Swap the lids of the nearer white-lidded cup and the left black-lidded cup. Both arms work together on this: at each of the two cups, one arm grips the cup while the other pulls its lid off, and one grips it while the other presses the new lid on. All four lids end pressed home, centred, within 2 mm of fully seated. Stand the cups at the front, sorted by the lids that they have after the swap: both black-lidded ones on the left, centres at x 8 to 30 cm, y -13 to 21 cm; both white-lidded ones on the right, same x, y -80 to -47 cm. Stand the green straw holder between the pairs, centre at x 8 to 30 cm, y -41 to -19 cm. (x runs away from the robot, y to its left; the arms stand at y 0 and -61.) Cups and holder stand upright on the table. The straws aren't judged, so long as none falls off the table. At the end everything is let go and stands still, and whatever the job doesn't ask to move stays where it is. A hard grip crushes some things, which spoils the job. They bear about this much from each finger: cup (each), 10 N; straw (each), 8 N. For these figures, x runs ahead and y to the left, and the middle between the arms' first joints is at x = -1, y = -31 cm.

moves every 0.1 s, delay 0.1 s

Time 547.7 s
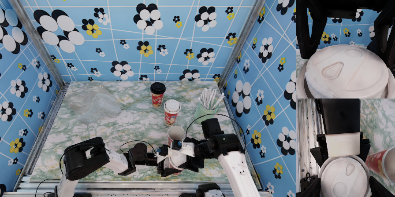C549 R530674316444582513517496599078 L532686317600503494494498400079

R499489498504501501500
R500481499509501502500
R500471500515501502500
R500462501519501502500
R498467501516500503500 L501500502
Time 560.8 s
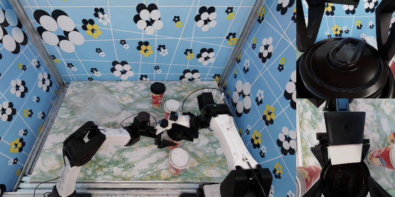C549 R531671346445582517520494598072 L531685347598517488488498401079

R502518495491503499500
R504520493491503498500
R505518494492503497500
R505517494493503497500
R505516494493503497514
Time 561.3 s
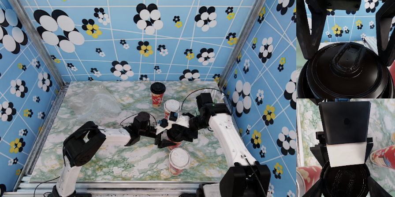C549 R531673346445582514520497598072 L531686347598517488489498401079

R505516494493503497506
R505515494493503497500
R505513494494503497500
R505513494494502497500
R505512495495502497500
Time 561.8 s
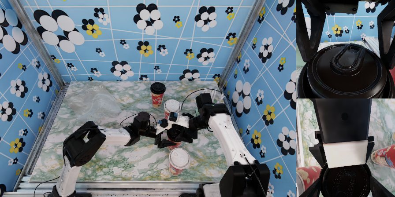C549 R531674346445582513522499598078 L531686347598517488489498401079

R504511495495501497500
R505512494492505498500
R505513494489509498500
R505513494495500497500
R505512494501490495500
